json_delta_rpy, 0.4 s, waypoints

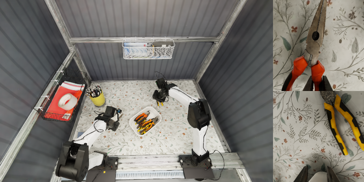R 448 -90 91, 28 25 -93, -38 -86 -35, 29. L 248 247 51, 30 -7 -95, -50 -86 -10, 13. Camera -89 76 884, 62 -1 -78, -2 -100 -1

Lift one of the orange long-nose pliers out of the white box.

{"right": {"position": {"x": -47.4, "y": 17.1, "z": 19.2}, "rotation": {"roll": -6.9, "pitch": 2.2, "yaw": -6.5}, "grip": 0.33}, "left": {"position": {"x": 4.6, "y": -4.8, "z": -25.0}, "rotation": {"roll": -2.7, "pitch": -2.1, "yaw": -0.9}, "grip": 0.00}}
